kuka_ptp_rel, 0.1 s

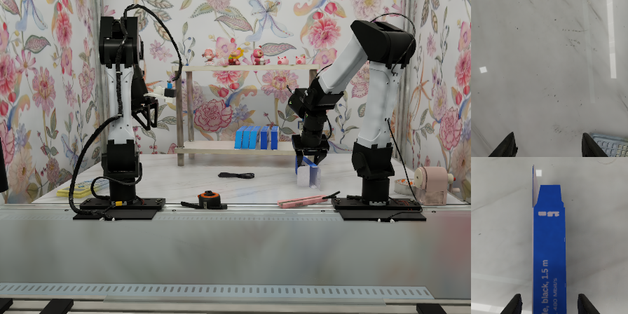R joints 31 81 40 -21 12 22, 288 -176 54, 49 6 -87, 12 -99 0, 44. L joints 9 102 93 -85 18 107, 316 303 170, -1 -30 -95, -99 13 -3, 54. Camera -1071 -17 333, 98 4 -19, 4 -100 -1

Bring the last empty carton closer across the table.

R: PTP_REL {A1 -0.01, A2 0.05, A3 0.08, A4 -0.02, A5 0.01, A6 -0.01}
R: GRIP(43.4)
L: PTP_REL {A1 1.19, A2 0.04, A3 0.57, A4 -0.46, A5 -0.63, A6 0.17}
L: GRIP(53.5)
